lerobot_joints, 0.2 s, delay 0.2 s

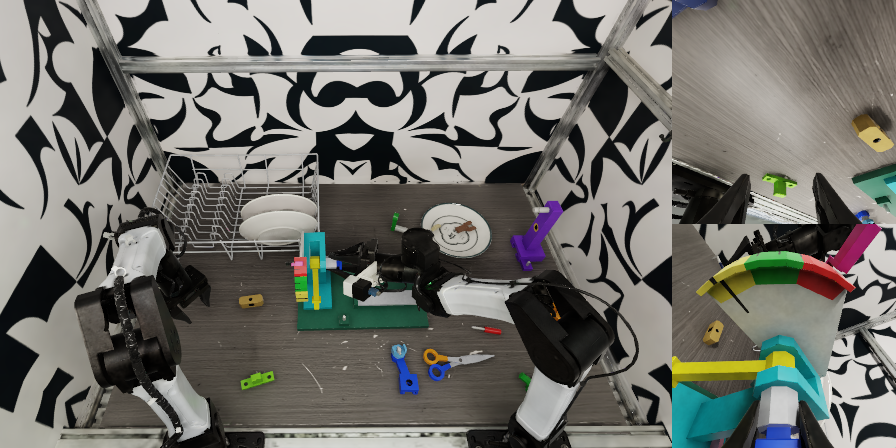R joints 35 104 53 42 -44 -68, 327 63 193, 19 97 -12, 49 1 87, 26. L joints 21 100 76 -75 7 -30, 264 373 97, -13 -18 -97, 77 -64 1, 44. Camera -125 73 887, 63 -2 -78, -1 -100 1
{"right_j1.pos": 34.9, "right_j2.pos": 104.4, "right_j3.pos": 53.2, "right_j4.pos": 42.0, "right_j5.pos": -43.8, "right_j6.pos": -67.8, "right_grip.pos": 28, "left_j1.pos": 20.6, "left_j2.pos": 100.0, "left_j3.pos": 75.8, "left_j4.pos": -74.6, "left_j5.pos": 6.9, "left_j6.pos": -30.1, "left_grip.pos": 49}

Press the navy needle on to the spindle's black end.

{"right_j1.pos": 34.9, "right_j2.pos": 104.4, "right_j3.pos": 53.2, "right_j4.pos": 42.0, "right_j5.pos": -43.8, "right_j6.pos": -67.8, "right_grip.pos": 12, "left_j1.pos": 27.4, "left_j2.pos": 87.4, "left_j3.pos": 56.1, "left_j4.pos": -37.9, "left_j5.pos": -6.6, "left_j6.pos": 0.7, "left_grip.pos": 54}
